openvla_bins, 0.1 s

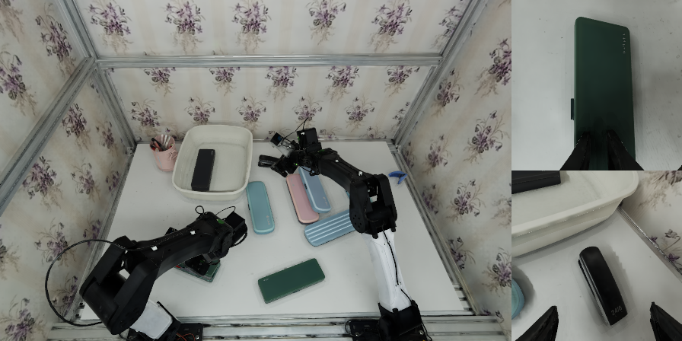R 90 -45 1091, -56 -2 83, 57 -74 37, 84. L -187 266 845, -48 42 77, 38 -69 61, 14. Camera 878, 1 -64 -77

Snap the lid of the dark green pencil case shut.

125 130 133 128 128 128 245 128 132 132 128 128 128 39
